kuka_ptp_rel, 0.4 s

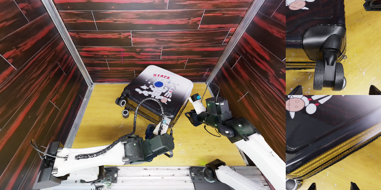R joints 20 56 58 -47 -2 -2, 264 -199 251, 65 28 -71, 39 -92 -1, 42. L joints -79 78 63 -29 -36 -29, 170 -39 241, 68 -46 -56, -56 -83 0, 82. Camera -46 58 797, 63 0 -78, 0 -100 -1

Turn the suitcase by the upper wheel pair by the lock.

R: PTP_REL {A1 0.56, A2 0.29, A3 0.28, A4 -0.28, A5 0.78, A6 0.30}
R: GRIP(30.5)
L: PTP_REL {A1 5.06, A2 6.94, A3 3.70, A4 0.88, A5 5.09, A6 2.68}
L: GRIP(82.8)
